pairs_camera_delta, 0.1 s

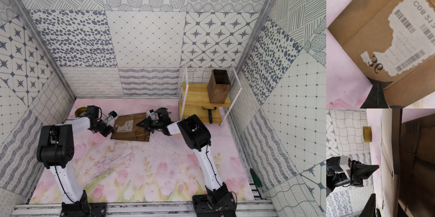R -152 109 997, -96 9 26, 26 65 72, 18. L -320 138 1001, 35 30 89, 76 47 -45, 0. Camera 888, 2 -65 -76

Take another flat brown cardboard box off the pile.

R: position x=+1 y=-3 z=-8 rotation rx=+0.9 ry=-0.8 rz=+0.0 grip=-9 | L: position x=+0 y=-34 z=-22 rotation rx=+5.0 ry=+0.6 rz=-0.3
